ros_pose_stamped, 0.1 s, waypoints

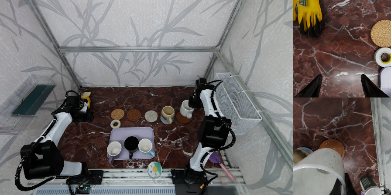R 393 -385 160, 21 -10 -97, -24 -97 5, 7. L 327 343 131, 41 0 -91, 0 -100 0, 70. Camera -117 -56 883, 64 0 -77, 0 -100 0
right_pose: {position: {x: 0.3929, y: -0.3854, z: 0.1602}, orientation: {x: 0.986, y: -0.118, z: 0.111, w: 0.036}}
right_gripper: {position: 0.0072}
left_pose: {position: {x: 0.3273, y: 0.3425, z: 0.1307}, orientation: {x: -0.977, y: 0.002, z: -0.211, w: 0.000}}
left_gripper: {position: 0.0703}

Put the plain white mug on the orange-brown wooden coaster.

right_pose: {position: {x: 0.4040, y: -0.3903, z: 0.1291}, orientation: {x: 0.986, y: -0.120, z: 0.113, w: 0.034}}
right_gripper: {position: 0.0000}
left_pose: {position: {x: 0.3276, y: 0.3431, z: 0.1311}, orientation: {x: -0.978, y: 0.004, z: -0.210, w: 0.001}}
left_gripper: {position: 0.0704}
